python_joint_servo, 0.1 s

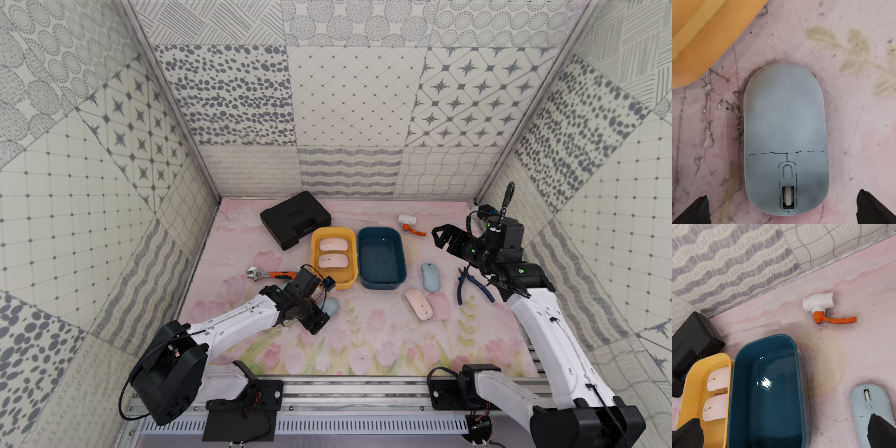R joints 2 62 61 -33 -11 27, 340 -257 273, 81 22 -55, -8 -88 -47, 93. L joints -39 75 40 -31 3 8, 211 121 57, 27 -31 -91, -74 -68 1, 83. Camera -109 63 883, 63 -1 -78, 0 -100 1
right.servo_j([0.036, 1.074, 1.073, -0.580, -0.197, 0.468])
right.gripper.move(0.093)
left.servo_j([-0.675, 1.310, 0.691, -0.541, 0.047, 0.143])
left.gripper.move(0.083)

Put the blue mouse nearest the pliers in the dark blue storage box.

left.servo_j([-0.687, 1.311, 0.692, -0.502, 0.033, 0.126])
